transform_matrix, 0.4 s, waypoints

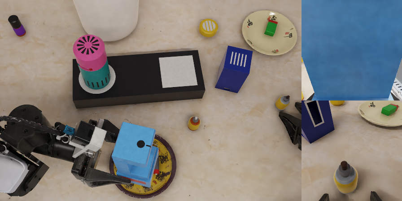R 303 -367 19, 79 44 -42, 48 -88 -2, 48. L 146 27 164, -25 -97 0, -97 25 2, 64. Camera 3 -2 745, 41 -2 -91, -1 -100 2
right matrix: 0.382 0.478 0.791 0.303 0.184 -0.878 0.441 -0.367 0.906 -0.022 -0.423 0.019; gripper: 0.048
left matrix: 0.016 -0.967 -0.255 0.146 -0.004 0.255 -0.967 0.027 1.000 0.017 0.000 0.164; gripper: 0.064

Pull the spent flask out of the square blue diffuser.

right matrix: 0.356 0.502 0.789 0.286 0.192 -0.865 0.464 -0.370 0.915 -0.014 -0.404 0.031
left matrix: 0.014 -0.967 -0.255 0.146 -0.003 0.255 -0.967 0.027 1.000 0.015 0.000 0.164; gripper: 0.023
